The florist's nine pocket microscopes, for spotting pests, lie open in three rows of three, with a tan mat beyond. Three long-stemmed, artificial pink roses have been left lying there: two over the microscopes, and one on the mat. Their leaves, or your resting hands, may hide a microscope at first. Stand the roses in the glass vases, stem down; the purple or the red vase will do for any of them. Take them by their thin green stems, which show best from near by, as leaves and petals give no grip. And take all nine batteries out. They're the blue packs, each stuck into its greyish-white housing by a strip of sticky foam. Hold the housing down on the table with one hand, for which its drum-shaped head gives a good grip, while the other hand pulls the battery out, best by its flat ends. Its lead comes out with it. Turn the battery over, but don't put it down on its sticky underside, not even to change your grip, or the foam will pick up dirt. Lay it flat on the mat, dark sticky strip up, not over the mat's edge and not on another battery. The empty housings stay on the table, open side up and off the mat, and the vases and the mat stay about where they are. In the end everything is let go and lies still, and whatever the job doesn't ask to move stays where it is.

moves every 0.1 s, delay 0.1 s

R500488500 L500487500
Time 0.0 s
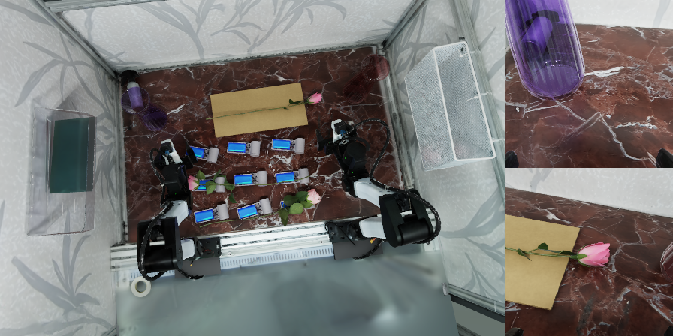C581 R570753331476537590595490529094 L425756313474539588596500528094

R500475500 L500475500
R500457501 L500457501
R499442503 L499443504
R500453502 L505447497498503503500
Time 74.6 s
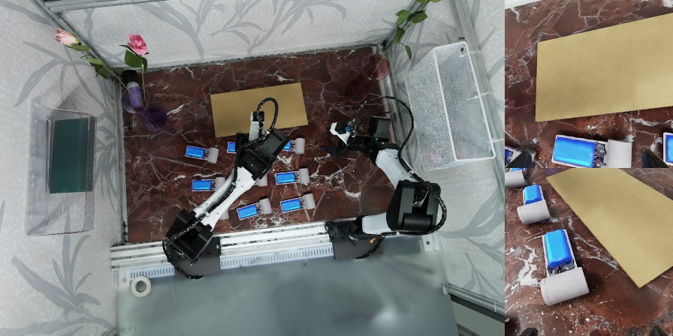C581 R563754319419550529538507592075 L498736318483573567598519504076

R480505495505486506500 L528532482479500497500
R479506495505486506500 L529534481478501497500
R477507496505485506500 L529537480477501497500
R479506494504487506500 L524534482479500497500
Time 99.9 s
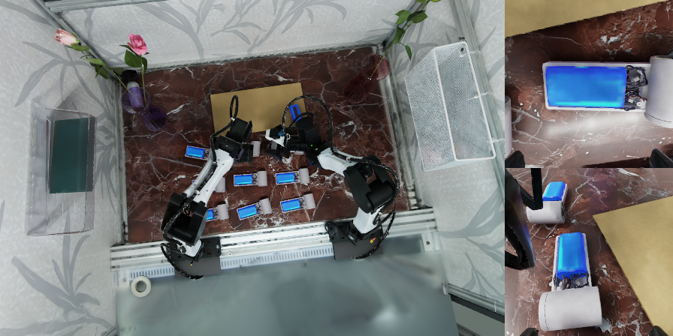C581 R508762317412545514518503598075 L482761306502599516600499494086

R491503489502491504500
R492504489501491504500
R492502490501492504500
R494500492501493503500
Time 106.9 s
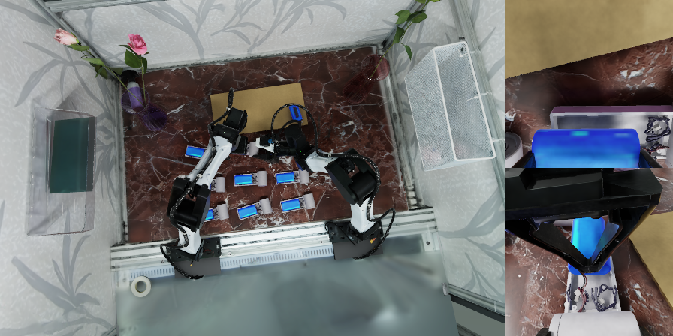C581 R499770313409541508510501600056 L479765314502599511599500490068

R502501500500500500519 L512441518525511483490
R510488500499500500517 L516447520526512482490
R517476498 L518451523526512482490
R516474498 L515455521523509485490
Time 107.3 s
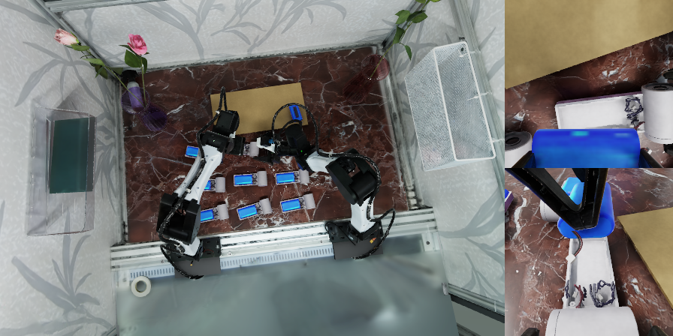C581 R500770313409542509510501599073 L479758314513597522598491482068

R515460500496500504500 L515451523524509484490
R516457500490500506500 L516447524526510483490
R514467497489500505500 L514449521524508485490
R514469498483501506500 L515445522526509485490
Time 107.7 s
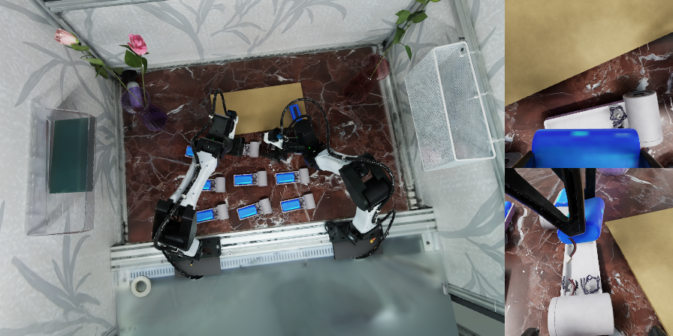C581 R507761316409541511514505599073 L481756316527591532595482473068

R512471498478501507500 L518442523528510483490
R513469500474502509500 L518440524530512481490
R513462505473504510500 L518437525531512480490
R511457507474504511500 L519434525532513480490
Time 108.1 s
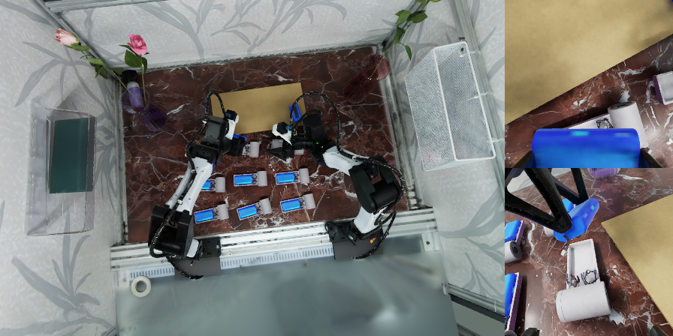C581 R513758317408539508519525595073 L484753318539583541590475464068

R509455507474504512500 L521432524533513480490
R509455507474504512500 L522430523534514479490
R510457506473504512500 L522429522535514479490
R511456507473503512500 L522428521536514479490
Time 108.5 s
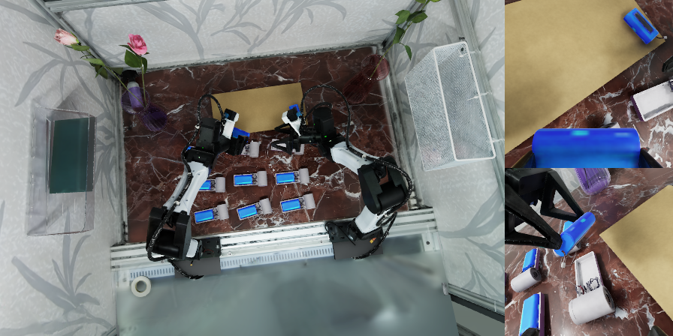C581 R517751320406534506523547585073 L487749321552571548583469454068

R506462504481501509500 L518432518531511484490
R506462504482501509500 L518431517531511484490
R506461503480502509500 L519433516532512483490
R509458505477503511500 L520437514533513482490
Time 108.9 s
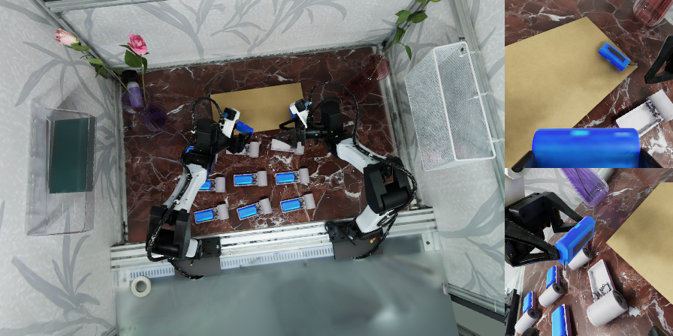C581 R521744323404527505523569568073 L491743325566552554574467441068

R508457507476504511500 L522441513532513481490
R505456507477504512500 L523444513531513481490
R500456505478504512500 L524443511532513480490
R498456504478504512500 L525441509533514480490
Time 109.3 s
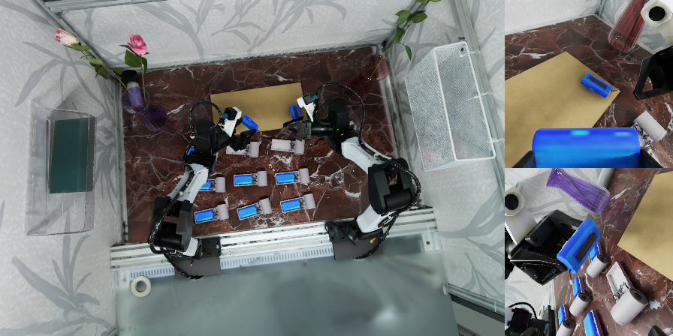C581 R524739325403522506522587545073 L496740328577533555564468430068

R497458503478505512500 L527441506534514480490
R496461502479505511500 L526441503534513480490
R497468499485503509500 L522442499530511484490
R495472498487502507500 L521440498529510486490
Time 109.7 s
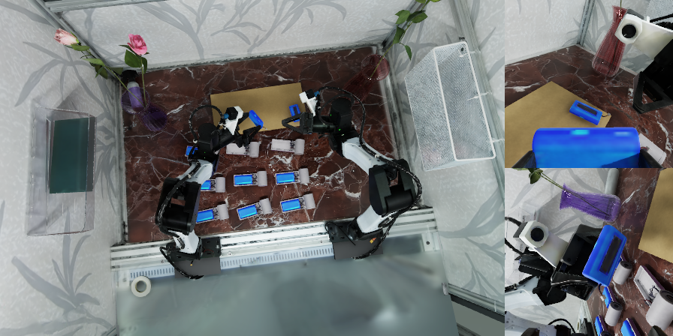C581 R524733327401515508516596521073 L501740331584513552553471421068

R495475498489502507500 L519438498528509487490
R494476498490503506500 L519441499527509488490
R494477498492503506500 L518447499525508489490
R494479497496502505500 L513450497522507490490
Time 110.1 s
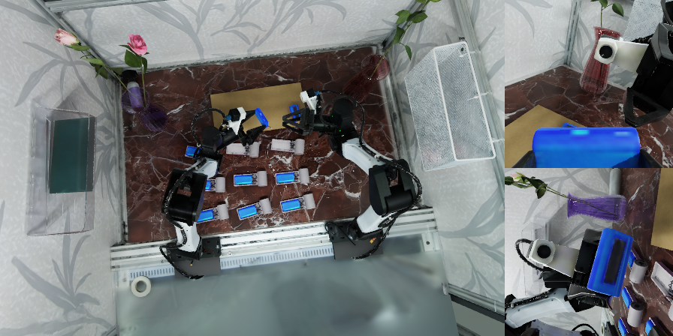C581 R524730328401511510512599506073 L506736332588499548546476414068

R492478497495502505500 L509452497520505492490
R491478497493503505500 L506453496517504494490
R490477496490504506500 L505454497516503495490
R491478496492503505500 L505456497515503495490
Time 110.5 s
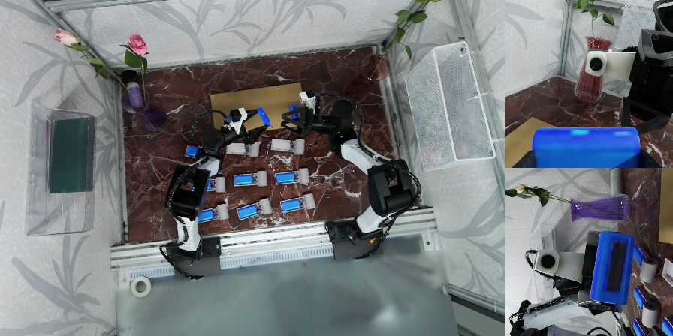C581 R522729328401510511509599495073 L507735332589494545543479412068

R494479497497503505500 L505457498515503496490
R496480498501502504500 L504461497513502496490
R497481498503501503500 L502471497510501497490
R496481497504500502500 L501479496506500498490
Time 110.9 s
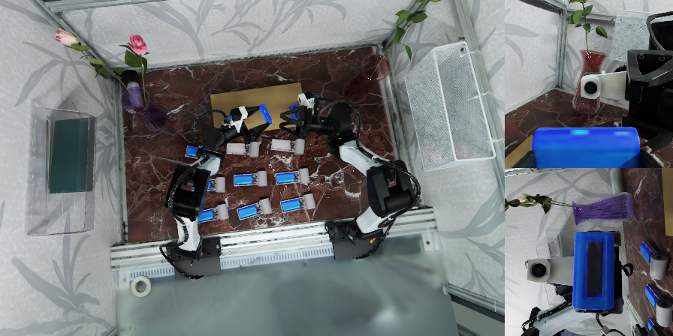C581 R521729328401508513507599487073 L509730332590488543541485410068

R496482497505500502500 L500484498504500499490
R497484497505500502500 L499489499
R498489499503500502500 L499495500
R499496500
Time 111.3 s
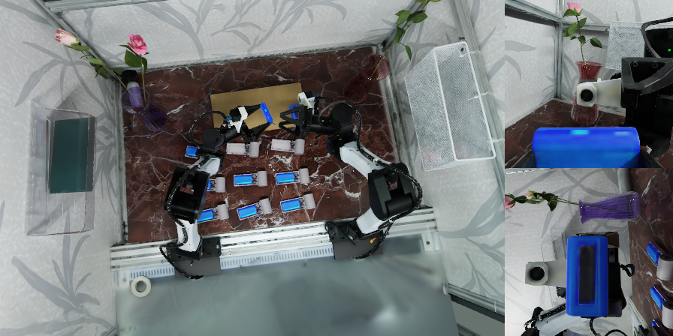C581 R520724327401506513505599490073 L509724331590484541540490409068

L500504502
L500504502
L500504502
L499504502
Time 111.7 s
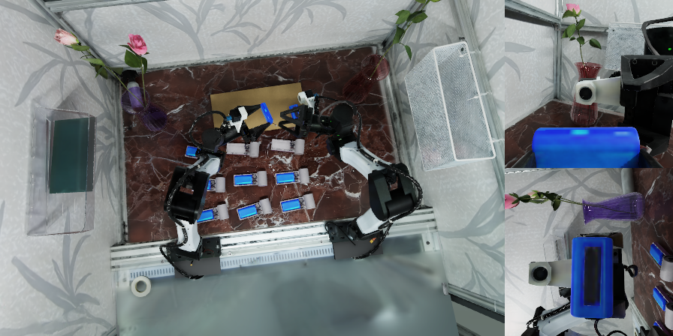C581 R520723327401505513504599490073 L509724331590484541539490409068

L499503502
L499503502
L500503501
L499502501
L499502501
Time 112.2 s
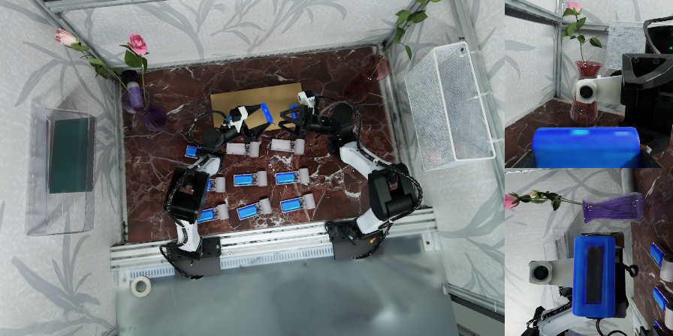C581 R520723327401505513504599490073 L509724331590484541539489409068

hold
R492502506499500498492
R486502510499500497492
R484502512499500497495
R484506512499500497493
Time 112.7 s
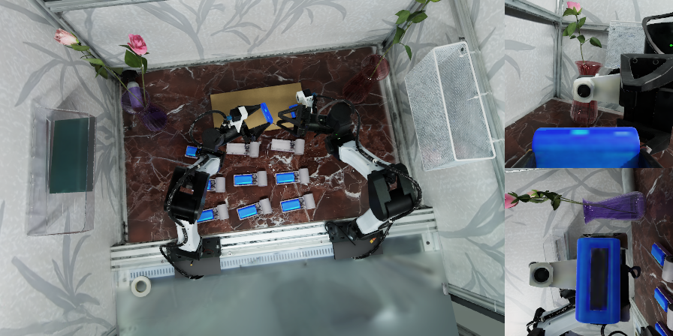C581 R518722328401506513505599491066 L509724331590485541539489409068

R486511510497501497494
R487512509497501497500
R491509508498501498500
R492507508499501498494
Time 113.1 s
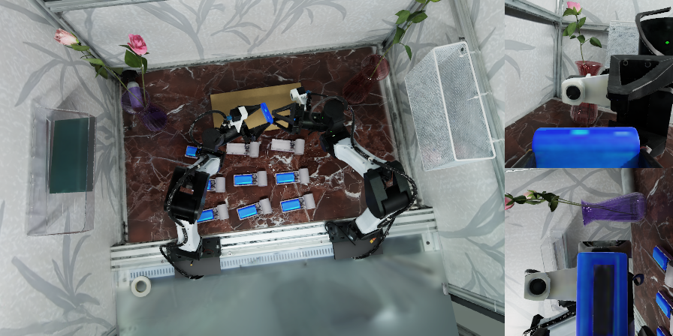C581 R513723329401507512506599490060 L509724331590485541539489409068

R492507508499501499494
R490507507
R489507506
R491506507
